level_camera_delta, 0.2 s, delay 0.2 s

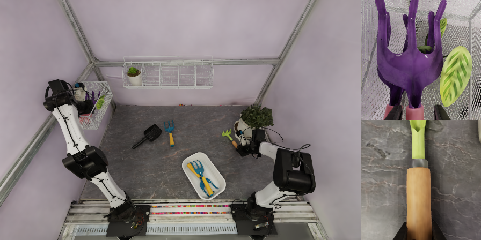R 375 852 460, -19 88 44, 93 1 38, 23. L -476 551 539, -10 76 65, 99 2 13, 35. Camera 868, 0 77 64, 100 0 0

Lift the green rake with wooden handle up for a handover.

R472437509512489501477 L505442499522499507501
